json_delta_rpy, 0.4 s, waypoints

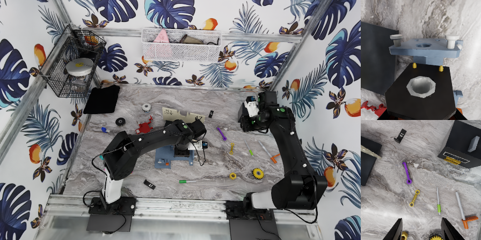R 330 -291 219, 42 8 -91, 18 -98 0, 49. L 260 5 93, 21 2 -98, -98 -2 -21, 52. Camera -144 17 936, 56 0 -83, 3 -100 2

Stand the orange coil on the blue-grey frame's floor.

{"right": {"position": {"x": -0.2, "y": 0.2, "z": 0.6}, "rotation": {"roll": -0.1, "pitch": -0.2, "yaw": -0.5}, "grip": 0.54}, "left": {"position": {"x": 5.3, "y": -13.0, "z": 0.1}, "rotation": {"roll": -1.4, "pitch": -2.7, "yaw": 0.5}, "grip": 0.39}}
